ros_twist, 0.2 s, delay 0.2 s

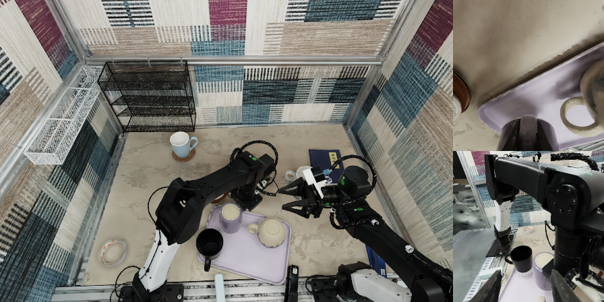R 196 -106 269, -3 100 -1, 99 3 -14, 52. L 265 -2 83, -4 5 -100, -75 -66 0, 14. Camera -120 60 883, 63 -1 -78, -3 -100 -1

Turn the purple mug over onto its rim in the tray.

right_twist: {linear: {x: 0.000, y: 0.000, z: 0.000}, angular: {x: 0.00, y: 0.00, z: 0.00}}
right_gripper: {position: 0.053}
left_twist: {linear: {x: 0.001, y: 0.002, z: -0.046}, angular: {x: 0.00, y: 0.00, z: 0.00}}
left_gripper: {position: 0.000}
